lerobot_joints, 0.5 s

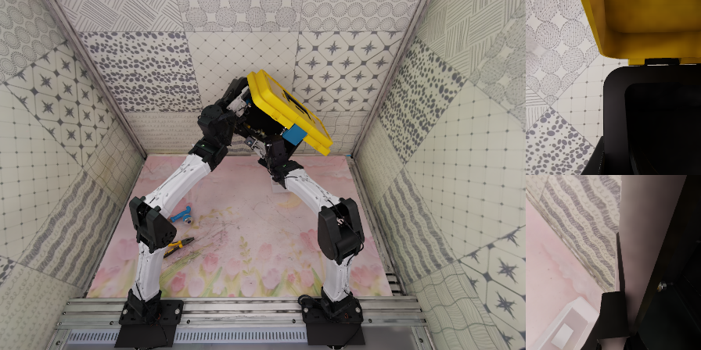R joints 27 109 92 -8 16 -44, 535 -98 257, 90 14 -41, 40 -59 70, 17. L joints -34 125 131 9 -24 54, 563 21 484, 96 -15 24, 6 -71 -70, 19. Camera -120 -70 884, 63 -1 -77, -1 -100 0
{"right_j1.pos": 26.5, "right_j2.pos": 108.8, "right_j3.pos": 92.4, "right_j4.pos": -8.0, "right_j5.pos": 15.7, "right_j6.pos": -43.5, "right_grip.pos": 18, "left_j1.pos": -33.8, "left_j2.pos": 124.6, "left_j3.pos": 131.0, "left_j4.pos": 9.3, "left_j5.pos": -23.8, "left_j6.pos": 53.6, "left_grip.pos": 21}

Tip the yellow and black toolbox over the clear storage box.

{"right_j1.pos": 26.4, "right_j2.pos": 109.0, "right_j3.pos": 92.1, "right_j4.pos": -5.3, "right_j5.pos": 16.6, "right_j6.pos": -44.5, "right_grip.pos": 0, "left_j1.pos": -33.7, "left_j2.pos": 123.9, "left_j3.pos": 130.8, "left_j4.pos": 10.6, "left_j5.pos": -23.5, "left_j6.pos": 52.4, "left_grip.pos": 0}
